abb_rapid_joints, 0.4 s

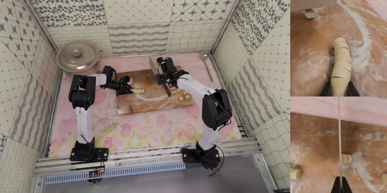R joints 29 103 80 -26 6 5, 433 -86 135, 60 22 -77, 35 -94 1, 3. L joints -9 126 79 -29 59 74, 398 97 35, 0 -88 -48, -100 0 0, 23. Camera -185 20 944, 51 -1 -86, 1 -100 2
T_ROB_R: MoveAbsJ [28.6,103.4,79.7,-26.4,6.1,5.3], vmax, fine, tool0;
T_ROB_R: g_MoveTo 3.1;
T_ROB_L: MoveAbsJ [-8.5,125.8,78.8,-29.1,59.5,73.8], vmax, fine, tool0;
T_ROB_L: g_MoveTo 23.3;

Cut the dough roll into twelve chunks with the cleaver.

T_ROB_R: MoveAbsJ [29.3,104.4,77.7,-24.0,6.0,5.6], vmax, fine, tool0;
T_ROB_R: g_MoveTo 0.0;
T_ROB_L: g_MoveTo 22.4;
